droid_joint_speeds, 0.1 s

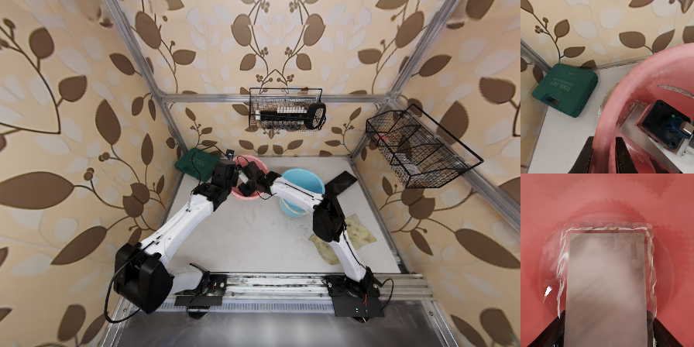R joints 48 136 121 -35 2 -1, 418 146 114, 46 45 -76, 74 -67 5, 65. L joints -23 79 64 -21 -28 2, 405 221 250, 85 15 -51, 0 -96 -28, 18. Camera -55 64 798, 63 1 -78, 1 -100 0

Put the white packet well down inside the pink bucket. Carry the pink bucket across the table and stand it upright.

[0.00, 0.03, 0.05, -0.04, 0.00, 0.00, 0.35, 0.00, 0.00, 0.00, 0.01, 0.00, 0.00, 1.00]
